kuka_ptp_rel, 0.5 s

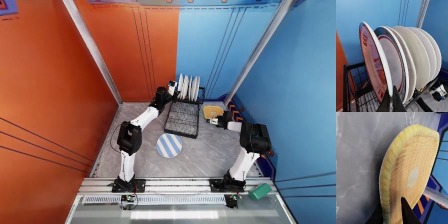R joints -11 117 63 8 -5 -95, 494 -391 28, 71 -6 -70, 70 -5 71, 27. L joints -25 121 103 13 22 -4, 550 -20 312, 69 -72 -8, -71 -70 8, 6. Camera -56 58 795, 65 0 -76, 0 -100 0

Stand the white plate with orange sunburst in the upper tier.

R: PTP_REL {A1 0.01, A2 0.12, A3 0.07, A4 0.08, A5 0.07, A6 0.05}
R: GRIP(0.0)
L: PTP_REL {A1 -0.06, A2 -0.08, A3 -0.06, A4 -0.46, A5 -0.14, A6 -0.17}
L: GRIP(18.4)
